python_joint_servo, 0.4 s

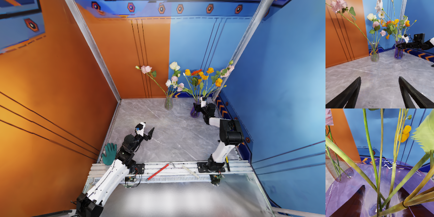R joints -4 105 53 39 -18 -1, 516 -286 167, 95 25 -19, 25 -97 -4, 69. L joints -27 26 16 8 5 0, 236 161 233, 84 -55 -3, -55 -84 0, 79. Camera -133 59 878, 64 -1 -77, -2 -100 -1
right.servo_j([-0.067, 1.832, 0.932, 0.688, -0.322, -0.013])
right.gripper.move(0.069)
left.servo_j([-0.469, 0.462, 0.271, 0.141, 0.096, -0.005])
left.gripper.move(0.079)

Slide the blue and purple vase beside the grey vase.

right.servo_j([-0.092, 1.913, 0.980, 0.809, -0.356, -0.030])
right.gripper.move(0.027)
left.gripper.move(0.080)
